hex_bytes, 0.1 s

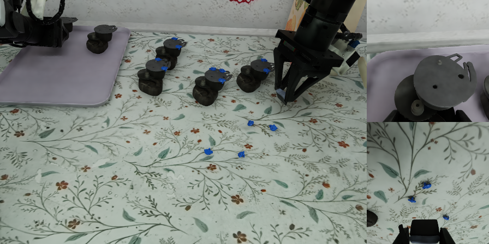R 193 320 468, -22 97 -8, 35 0 -94, 29. L -323 369 767, 17 49 85, 99 -5 -17, 54. Camera 413, 2 65 76, 100 -3 0

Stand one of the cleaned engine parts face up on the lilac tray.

800800800800800800FFF71E7FD82F7FB76D7CECB3
